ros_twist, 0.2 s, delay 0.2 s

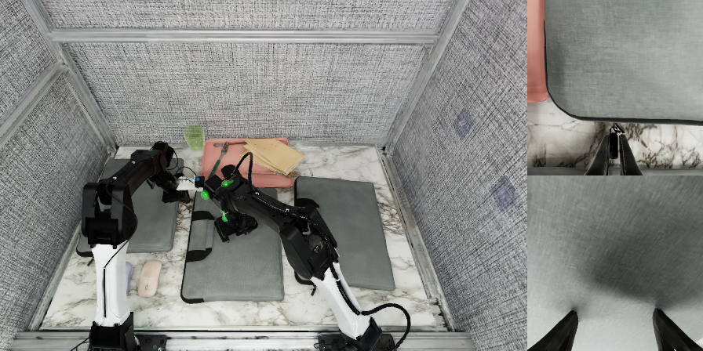R 314 27 50, 1 2 -100, 44 -90 -1, 68. L 468 222 24, 5 -34 -94, -100 -6 -3, 7. Camera -116 -54 887, 63 0 -78, 0 -100 0

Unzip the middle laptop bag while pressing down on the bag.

right_twist: {linear: {x: -0.003, y: 0.000, z: 0.000}, angular: {x: -0.02, y: 0.00, z: 0.00}}
right_gripper: {position: 0.067}
left_twist: {linear: {x: 0.051, y: -0.035, z: 0.001}, angular: {x: -0.01, y: -0.08, z: -0.06}}
left_gripper: {position: 0.000}
